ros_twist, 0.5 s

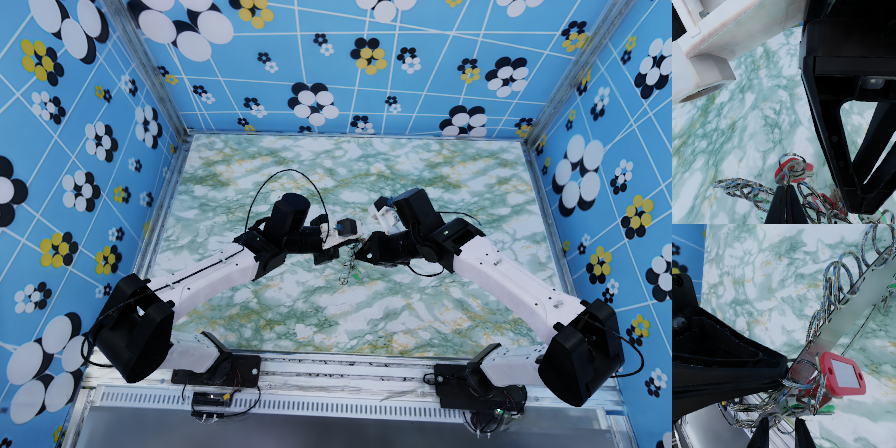R 231 -27 175, 10 69 -72, 24 -71 -66, 15. L 267 -2 180, 26 -85 -45, -95 -16 -25, 1. Camera -115 12 918, 50 3 -87, 5 -100 -1

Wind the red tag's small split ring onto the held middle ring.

right_twist: {linear: {x: -0.003, y: -0.001, z: -0.002}, angular: {x: 0.04, y: -0.16, z: -0.13}}
right_gripper: {position: 0.014}
left_twist: {linear: {x: 0.000, y: -0.001, z: 0.001}, angular: {x: -0.12, y: 0.41, z: 0.33}}
left_gripper: {position: 0.000}
